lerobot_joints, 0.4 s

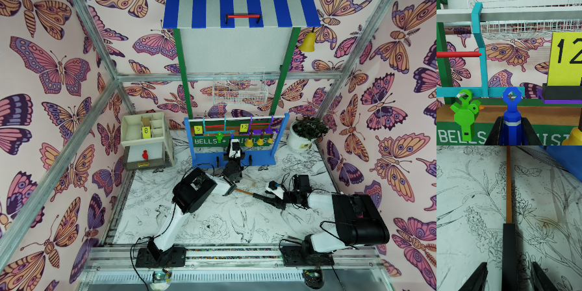R joints 1 87 24 -1 -49 -57, 252 -177 41, 29 76 -58, 93 -36 0, 42. L joints -47 131 72 78 -48 15, 468 -7 216, 97 6 22, 6 -100 -1, 15. Camera -115 62 903, 63 0 -78, -1 -100 -1
{"right_j1.pos": 0.6, "right_j2.pos": 86.7, "right_j3.pos": 23.8, "right_j4.pos": -0.7, "right_j5.pos": -48.8, "right_j6.pos": -57.1, "right_grip.pos": 47, "left_j1.pos": -47.1, "left_j2.pos": 131.3, "left_j3.pos": 72.5, "left_j4.pos": 77.9, "left_j5.pos": -48.0, "left_j6.pos": 15.0, "left_grip.pos": 17}

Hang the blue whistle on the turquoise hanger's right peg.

{"right_j1.pos": 0.6, "right_j2.pos": 86.7, "right_j3.pos": 23.6, "right_j4.pos": -0.7, "right_j5.pos": -48.8, "right_j6.pos": -57.0, "right_grip.pos": 47, "left_j1.pos": -47.0, "left_j2.pos": 131.8, "left_j3.pos": 73.0, "left_j4.pos": 78.6, "left_j5.pos": -47.4, "left_j6.pos": 15.3, "left_grip.pos": 11}
